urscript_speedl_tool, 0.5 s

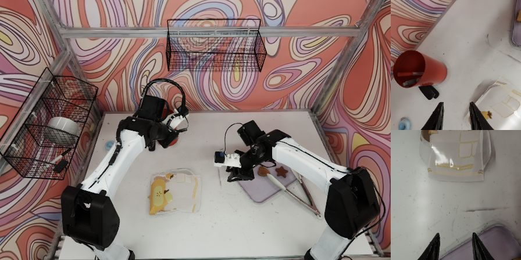R 122 752 404, -50 87 -3, 0 3 100, 40. L -90 655 527, 30 78 55, 65 26 -71, 33. Camera 890, -1 77 64, 100 1 0

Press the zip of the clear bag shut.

speedl(in_tool([0.079, -0.019, 0.080, -0.02, -0.11, 0.03]), a=5) # right
rq_move(146) # right
speedl(in_tool([0.015, -0.083, 0.062, -0.11, 0.05, -0.24]), a=5) # left
rq_move(168) # left
